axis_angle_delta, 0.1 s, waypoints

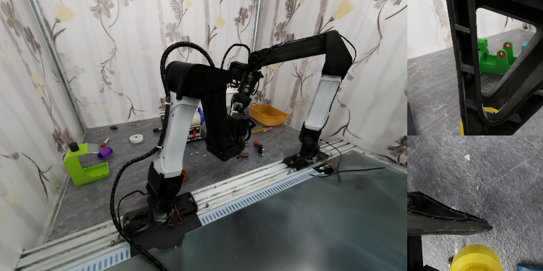R 223 -71 165, -9 49 -87, 86 -41 -32, 21. L 213 -54 128, 89 -45 -5, -45 -88 -12, 52. Camera -328 326 430, 80 -37 -48, -42 -91 0

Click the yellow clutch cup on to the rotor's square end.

right position: 0.0 0.0 0.1; rotation: -0.11 -0.99 0.12 0.4; gripper: 0.0
left position: 0.3 -0.7 0.5; rotation: -0.41 -0.53 -0.74 1.0; gripper: 5.3
